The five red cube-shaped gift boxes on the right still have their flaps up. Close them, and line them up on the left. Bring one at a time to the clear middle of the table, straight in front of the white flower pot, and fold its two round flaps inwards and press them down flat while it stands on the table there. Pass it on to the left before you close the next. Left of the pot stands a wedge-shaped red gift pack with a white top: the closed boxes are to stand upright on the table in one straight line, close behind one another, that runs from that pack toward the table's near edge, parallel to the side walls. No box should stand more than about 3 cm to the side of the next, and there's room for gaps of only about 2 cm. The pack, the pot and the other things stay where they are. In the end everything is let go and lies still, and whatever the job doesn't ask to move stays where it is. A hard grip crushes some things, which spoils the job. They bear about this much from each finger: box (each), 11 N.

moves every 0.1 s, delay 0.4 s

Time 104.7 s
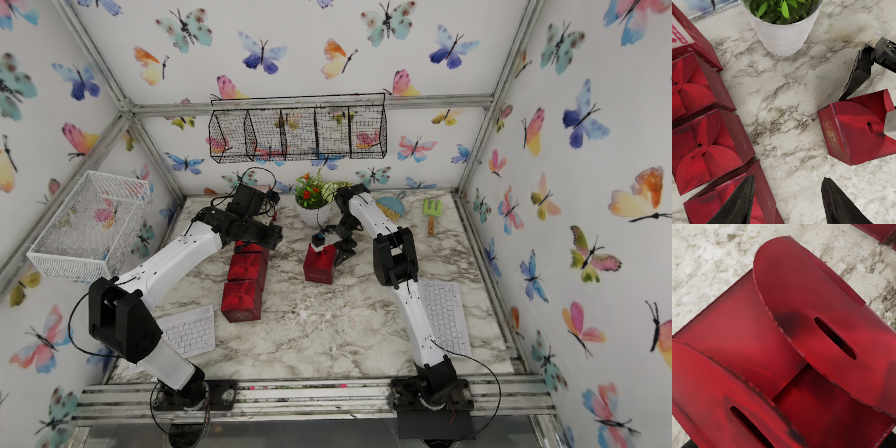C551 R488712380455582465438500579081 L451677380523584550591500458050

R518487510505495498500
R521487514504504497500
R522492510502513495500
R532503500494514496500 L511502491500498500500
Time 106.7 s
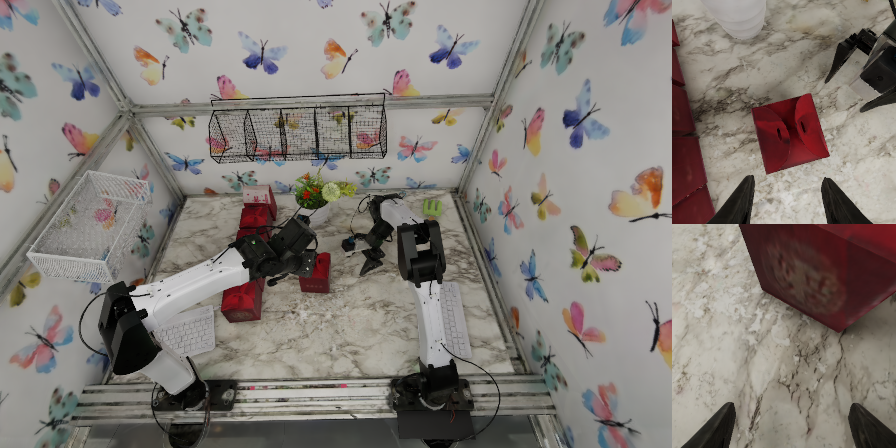C551 R511714378446577467451503587081 L476680358519582554595498470050

R500502497 L505506499501496503500
R501502498 L506507499501496503500
R501502499 L504507501501496503500
R501502499 L502506503501497503500
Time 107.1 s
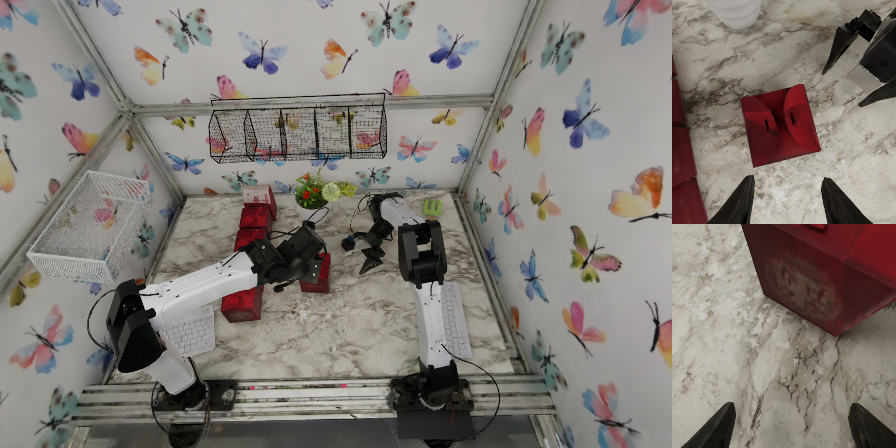C551 R511714377446577466450503587081 L478681356517583553596498472050

R501502500 L500505504500497503500
R501502500 L499505504500498503500
R501502500 L499505504500498503500
R500502500 L499506504500498504500
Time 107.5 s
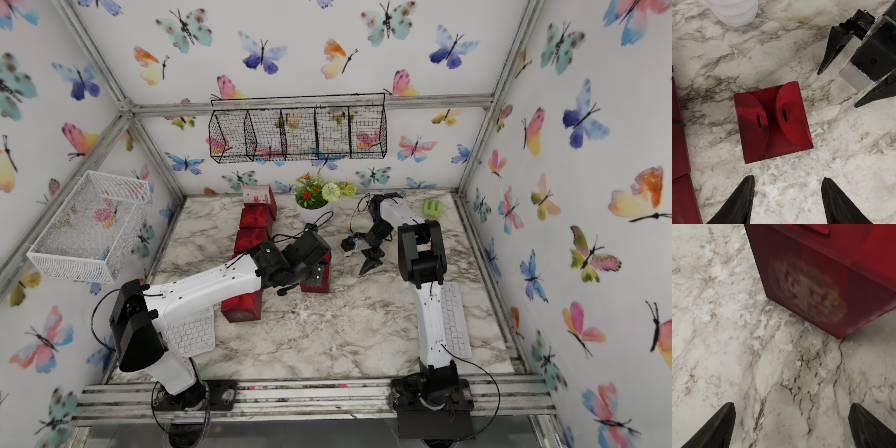C551 R511714376446577465450504586081 L480682355516583554596498473050

R500502500 L499505504501498503500
R500502500 L499503503
R500502500
R500502500
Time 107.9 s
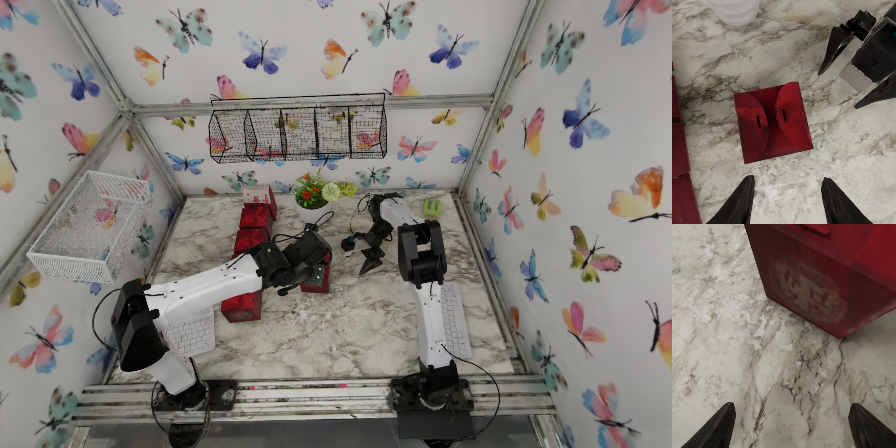C551 R511714376446577465450504586081 L480682355515583554597499474050

R501502500
hold
hold
hold
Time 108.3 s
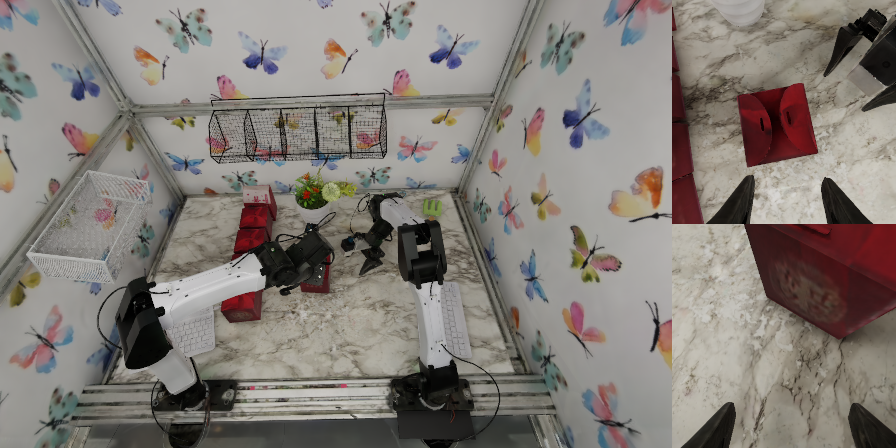C551 R511714376446577465450504586081 L480683356513583555597501476050

L500506511
L500510523
L502514534499501500493
L502512541499501499493
L505504529500503498500
L507508518501504497492
L508513509501504497492
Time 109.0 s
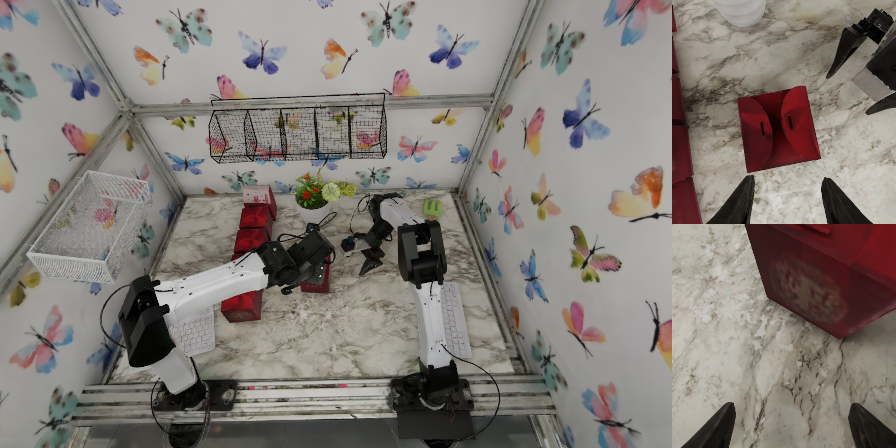C551 R511714376446577465450504586081 L479686360510583555597503477048

L507520507500503497500
L503522505499503499500
L501521503498502499492
L501517503499502498492
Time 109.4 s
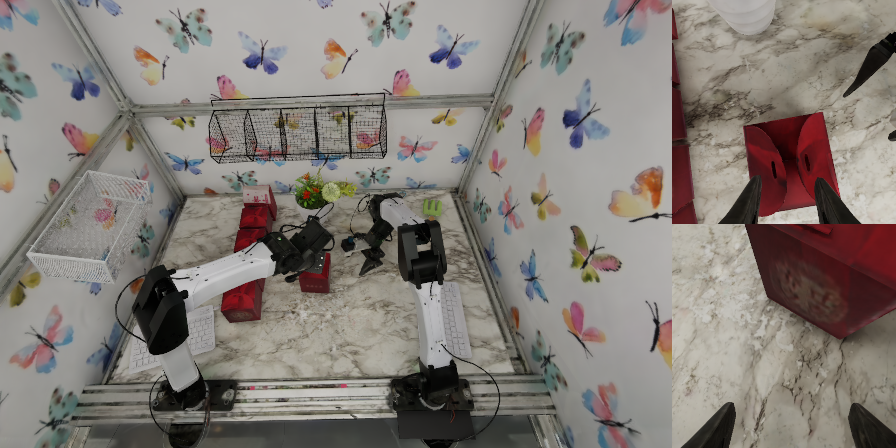C551 R511714376446577465450504586081 L480689368511582556597502477037

L500515502499502498495
L500515501499502499491
L500515501499502499492
L500515501
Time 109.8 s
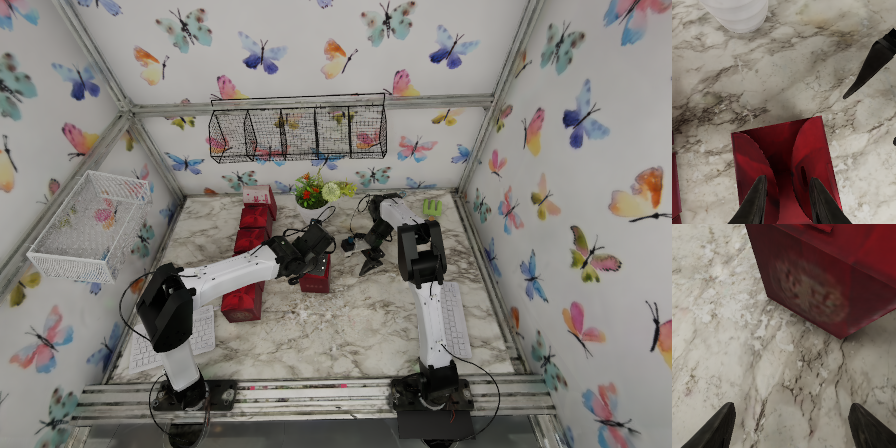C551 R511714376446577465450504586081 L480694369512582555597502476029

L499516501
L499514501
L499511501
L499509501
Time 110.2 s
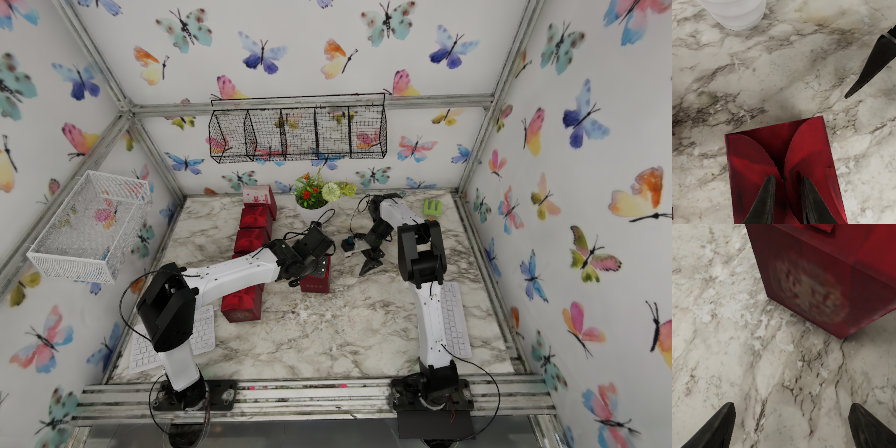C551 R511714376446577465450504586081 L480697369512582556597502476021

L499508500
L498508500
L498508500
L498508500
